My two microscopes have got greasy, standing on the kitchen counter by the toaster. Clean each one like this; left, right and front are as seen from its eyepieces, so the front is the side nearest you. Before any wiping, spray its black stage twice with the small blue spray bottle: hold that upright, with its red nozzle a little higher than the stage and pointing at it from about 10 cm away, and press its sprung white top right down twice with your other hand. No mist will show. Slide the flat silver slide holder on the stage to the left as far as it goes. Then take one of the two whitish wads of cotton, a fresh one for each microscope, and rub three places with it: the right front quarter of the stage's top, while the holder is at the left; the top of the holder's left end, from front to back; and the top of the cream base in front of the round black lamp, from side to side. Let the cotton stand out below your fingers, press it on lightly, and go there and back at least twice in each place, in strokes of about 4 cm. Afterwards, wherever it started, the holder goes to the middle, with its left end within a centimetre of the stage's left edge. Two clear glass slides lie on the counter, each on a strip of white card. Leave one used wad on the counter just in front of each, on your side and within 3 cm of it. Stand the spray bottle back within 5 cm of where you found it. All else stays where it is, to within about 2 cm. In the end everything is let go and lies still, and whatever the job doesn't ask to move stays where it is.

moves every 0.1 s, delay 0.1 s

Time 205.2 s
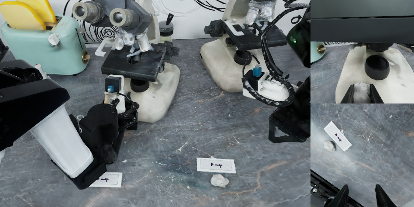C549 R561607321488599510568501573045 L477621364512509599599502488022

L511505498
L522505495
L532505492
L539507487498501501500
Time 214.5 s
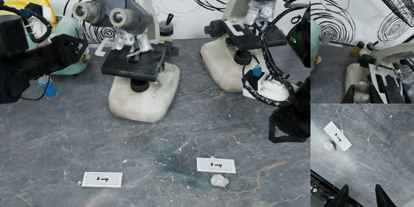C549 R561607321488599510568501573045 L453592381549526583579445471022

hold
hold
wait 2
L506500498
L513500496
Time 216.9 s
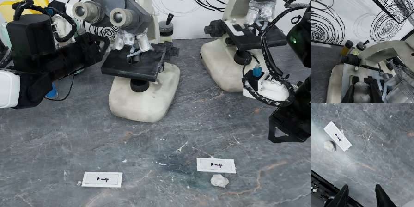C549 R561607321488599510568501573045 L467589379550523584578445468022

L497508496
L498507496
L498507496
L498507497
L499507499
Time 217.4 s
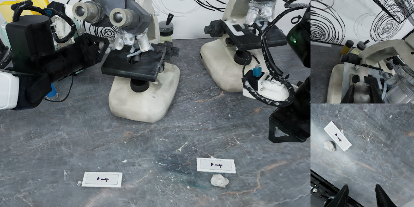C549 R561607321488599510568501573045 L467589378550523584578445469022

L499507499
L499506500
L499506500
L499506500
L499506500
L499506500
L499506499
L499506500
L499505500
L499505499
L500505499
L500505499
L499505499
L492499502
L484493504
L473493508
L461494513
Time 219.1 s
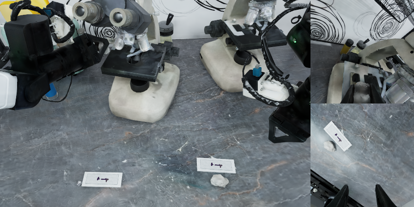C549 R561607321488599510568501573045 L466589378551524583577445469022

L463505514
L473514512
L490509508505503501500
L502489506510505499500
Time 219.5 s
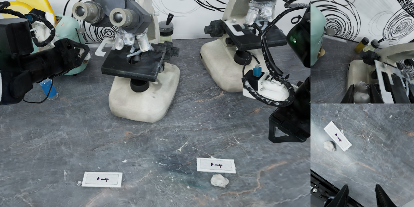C549 R561607321488599510568501573045 L452599380545534583580443480022

L512467506515505498500
L516459507517504498500
L520459506517504498500
L523459505517504498500
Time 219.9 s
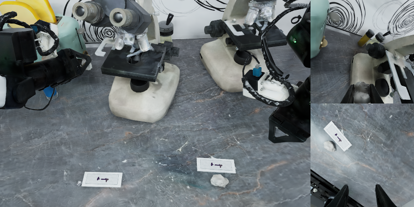C549 R561607321488599510568501573045 L453603379546538580580443481022

L523459505517503497500
L522458506517502497500
L520457507517501496500
L518455508518501496500
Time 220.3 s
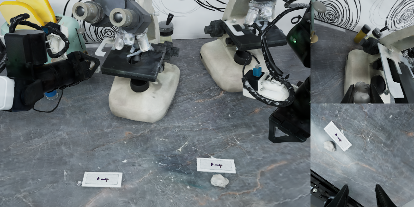C549 R561607321488599510568501573045 L459604377547539579580444479022

L516455508518501495500
L515455508518501495500
L515454508517501495500
L516453508517501494500
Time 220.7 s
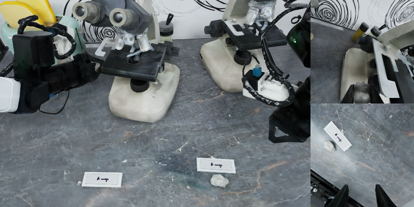C549 R561607321488599510568501573045 L462605376547539579581445479022

L515453509517501494500
L512453509518502494500
L509453510518502494500
L508453510518502494500
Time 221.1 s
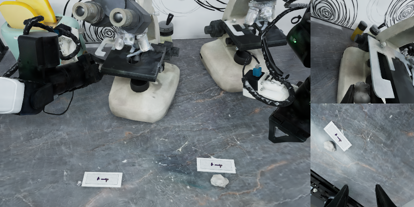C549 R561607321488599510568501573045 L464605376547540579581445480022

L508453511518502494500
L508453510517502494500
L508454510517502494500
L508455510516502494500
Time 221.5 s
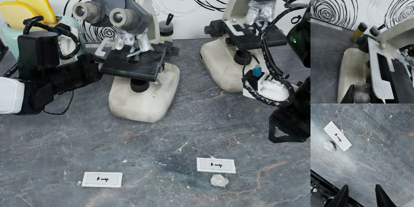C549 R561607321488599510568501573045 L464605376546539580581446480022

L508456509516502494500
L508457509516502495500
L508458509516502495500
L509460508515503495500
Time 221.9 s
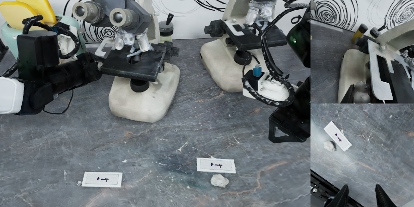C549 R561607321488599510568501573045 L463604376545538581582446480022

L509462508514503494500
L509463507514503494500
L509463507513503494500
L509464507513503495500
L509464507513503495500
L509464507513503495500
L509464507513503495500
L509464507513503495500
L509464507513503495500
L509464507513503495500
L509464507513503495500
L509464507513503495500
L509464507513503495500
L500500500500500500500
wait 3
L493500501
L485501502
L474501505
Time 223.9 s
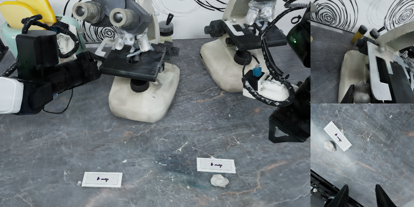C549 R561607321488599510568501573045 L463603376546537581582446479022

L465502508
L465504509501497502500
L464502511504496508500
L465499513507497514500
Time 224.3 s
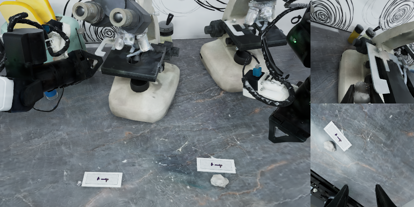C549 R561607321488599510568501573045 L461602376553535577577443473022

L466496514511497520500
L468493515513498523500
L473491515515498525500
L477489514516498526500
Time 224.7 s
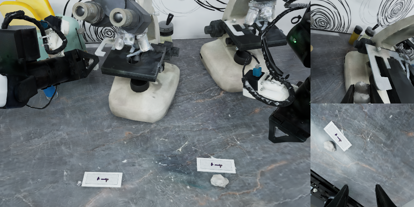C549 R561607321488599510568501573045 L458600376554536576582455464022

L482489512516498526500
L488511503509500528500
L487539499498497523500
L486553498490496518500
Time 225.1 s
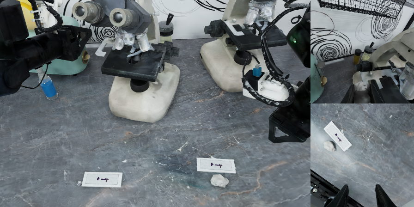C549 R561607321488599510568501573045 L457582381551521583586483452022

L483555499487494513500
L483556499485493510500
L483555499484493509500
L483555499484493508500
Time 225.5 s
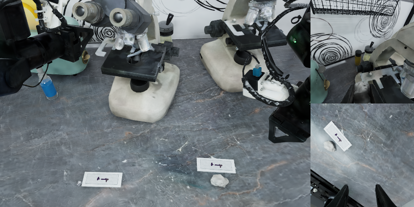C549 R561607321488599510568501573046 L458582381550521584586491450022

L484554498484494507500
L488550496485495505500
L491540495487496504500
L493524496492498502500
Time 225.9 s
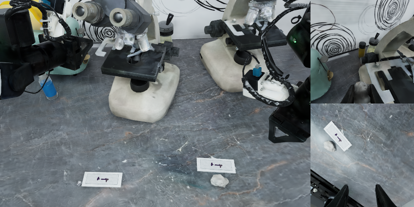C549 R561607321488599510568501573046 L455594380545533583589491456022

L496508499497499500500
hold
hold
L502499499
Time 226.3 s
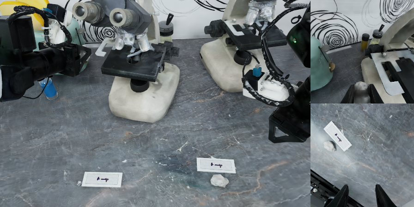C549 R561607321488599510568501573046 L454596380543536583590490457022

L502499500
L502498500
L502498500
L502498500
L502498500
L502498500
L502498500
L501498500
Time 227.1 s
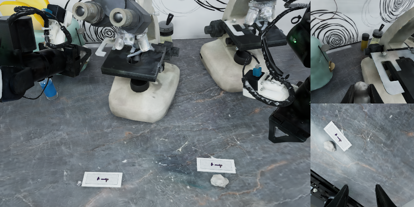C549 R561607321488599510568501573046 L454596380543536583590490457022

hold
hold
hold
hold
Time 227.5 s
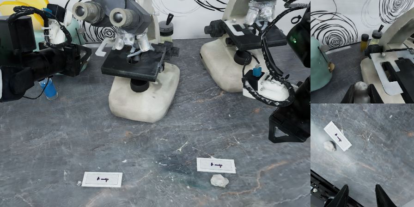C549 R561607321488599510568501573046 L454596380544535583590490457022

L506501502494501502500
L512502504489502504500
L516501503490501504500
L519498500494501503500
L517502494496500502500
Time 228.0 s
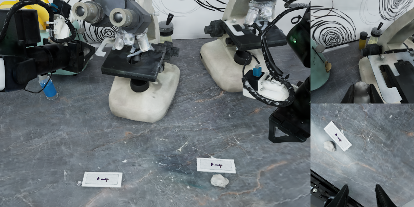C549 R561607321488599510568501573046 L457596381545541580589488456022

L515501495497499502500
L518500494
L520499493
L521498493
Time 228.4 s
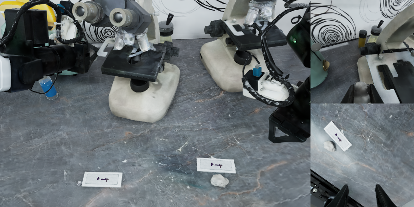C549 R561607321488599510568501573046 L459597381542543580590489459022

L518498494
L518498493498503500500
L518497493498503500500
L520497493499503500500
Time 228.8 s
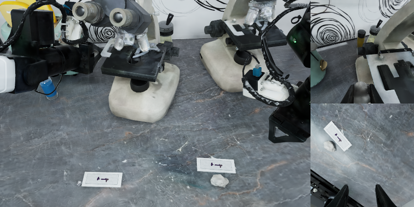C549 R561607321488599510568501573046 L461597380541543580591490459022

L519497493499503500500
L516497494499503500500
L514497495499503500500
L512497495499503500500
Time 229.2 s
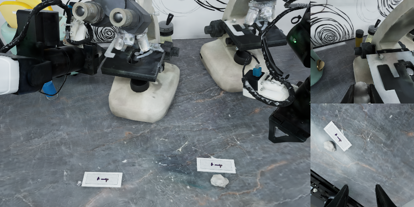C549 R561607321488599510568501573046 L464597379541543580591490459022

L512497495499503500500
L512497495499503500500
L512497495499503500500
L510497496499503500500
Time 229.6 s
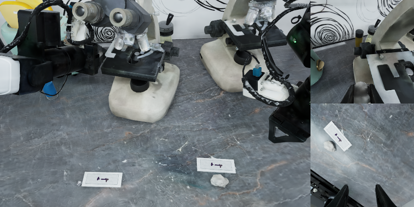C549 R561607321488599510568501573046 L465597379541544580591490459022

L507496497499503500500
L504496498
L504496499
L504496499
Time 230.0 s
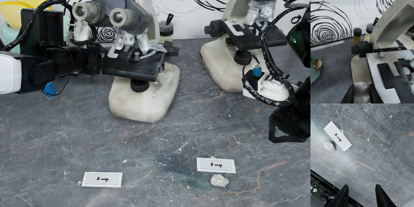C549 R561607321488599510568501573046 L465597379541545579591490459022

L504496499
L504496499
L504496499
L504496499
L504496499
L504496499
L503496499
L488495500
L473494500
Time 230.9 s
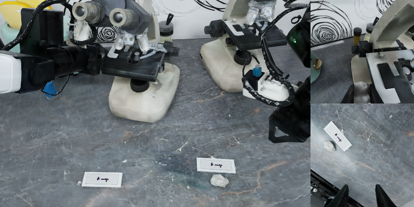C549 R561607321488599510568501573046 L466597379541546579590489459022

L471494500
L466496488
L462501476499494503500
L456509466497491505500
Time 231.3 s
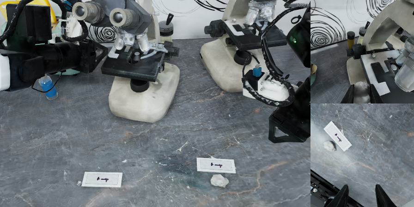C549 R561607321488599510568501573046 L465593375552542575585486449022

L455513464495490506500
L456517464495489507500
L458521463494489507500
L463524473493489507500
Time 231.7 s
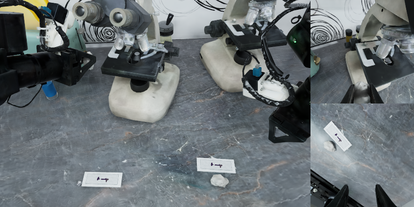C549 R561607321488599510568501573046 L460589361553541574584486447022

L468529474493491509500
L473535473493493511500
L475542465492495513500
L476535474493494511500
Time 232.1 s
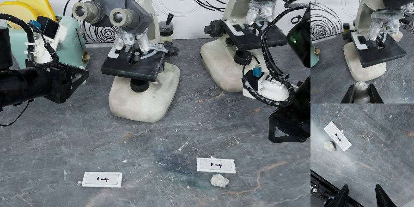C549 R561607321488599510568501573046 L458592350554544572583488446022

L483537477493496512500
L489542477493498514500
L492550471492500516500
L487543478494497515500
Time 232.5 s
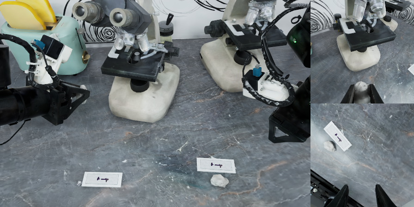C549 R561607321488599510568501573046 L461597340557549566579491439022

L485541480495496515500
L486542480496497516500
L489547475495498518500
L485542483496496516500
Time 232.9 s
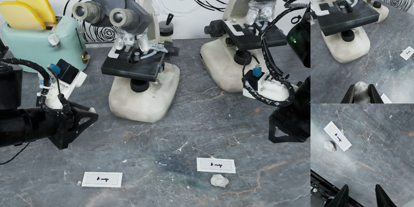C549 R561607321488599510568501573046 L465604330560555558572494431022

L484541483496498518500
L484541482496500521500
L484538484496500520500
L482537484495502522500
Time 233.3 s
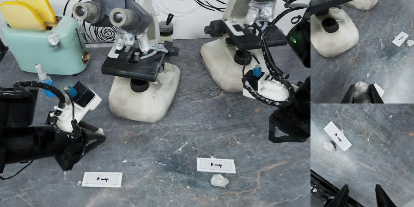C549 R561607321488599510568501573046 L471611321561563548562499421022

L479536486495503524500
L481534485495507526500
L481529488495510527500
L480522493497511527500
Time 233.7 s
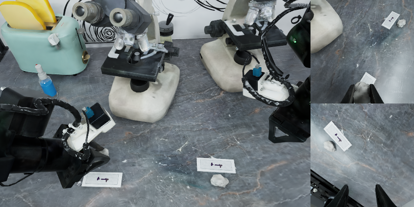C549 R561607321488599510568501573046 L472617313558574535549503413022

L479519494497512527500
L478519492497513528500
L477519492497513528500
L475519492497514529500
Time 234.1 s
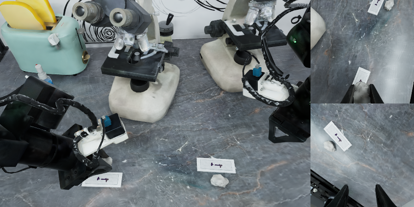C549 R561607321488599510568501573046 L473617310552582523532506405022

L474518493497514529500
L473517494496515529500
L472516493497515530500
L472519493497516530500
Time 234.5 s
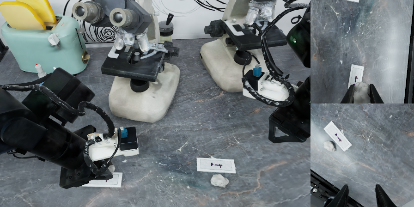C549 R561607321488599510568501573046 L475618306542590509510505401022

L471522492497516530500
L469526496498511526500
L469527500499505522500
L470525504501501518500
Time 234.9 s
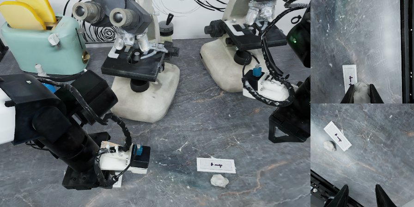C549 R561607321488599510568501573046 L475621302528596498490501400022

L472524505502499516500
L473524505502499515500
L473525505502498514500
L472526504501498514500
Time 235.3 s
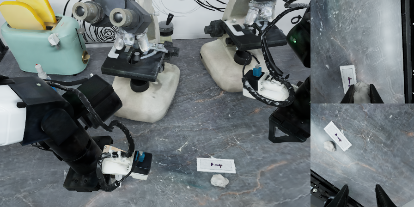C549 R561607321488599510568501573046 L475624302525597497486500401022

L472526504501498514500
L473523505502498514500
L473520505502497514500
L473517505502496514500
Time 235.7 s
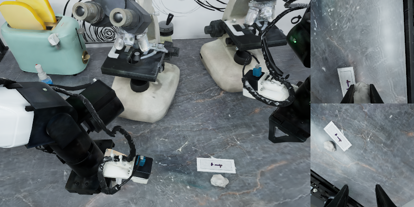C549 R561607321488599510568501573046 L475627302524597496485500401022

L472517505502496514500
L472517505501496514500
L472517505501496513500
L474514504501496512500
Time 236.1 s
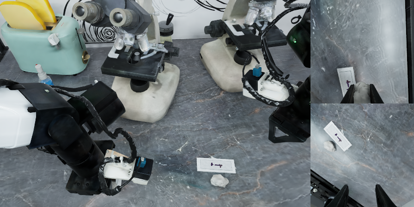C549 R561607321488599510568501573046 L474628302522598496485500401022

L479509504502497510500
L486504505503498507500
L491502503502499504500
L495501502
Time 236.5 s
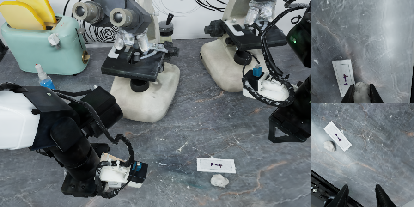C549 R561607321488599510568501573046 L469631303513599498487500401022

L498500501
hold
hold
hold
